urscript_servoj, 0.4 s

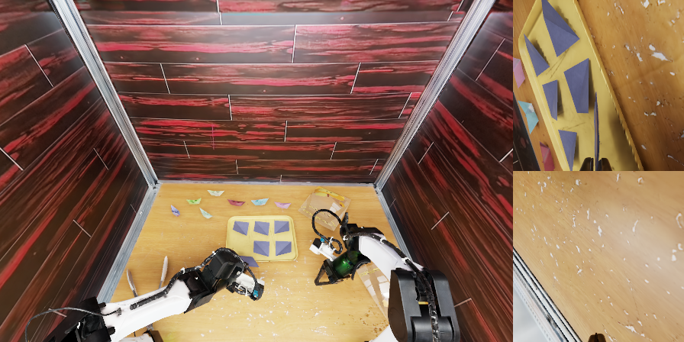R joints 1 96 59 -69 -41 -30, 218 -187 90, -25 64 -73, 33 -65 -69, 0. L joints -46 75 35 -3 -7 78, 259 62 96, 58 -44 -69, -62 32 -72, 2. Camera -57 -1 888, 70 4 -71, 4 -100 -1
servoj([0.0173, 1.6752, 1.0358, -1.2109, -0.7074, -0.5192]) # right
rq_move(255) # right
servoj([-0.8024, 1.3140, 0.6177, -0.0562, -0.1174, 1.3604]) # left
rq_move(249) # left

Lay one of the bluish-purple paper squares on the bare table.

servoj([0.2663, 1.7416, 1.1089, -1.0543, -0.7647, -0.2849]) # right
servoj([-1.1307, 1.3915, 0.6770, -0.1764, -0.5211, 0.9138]) # left
rq_move(255) # left
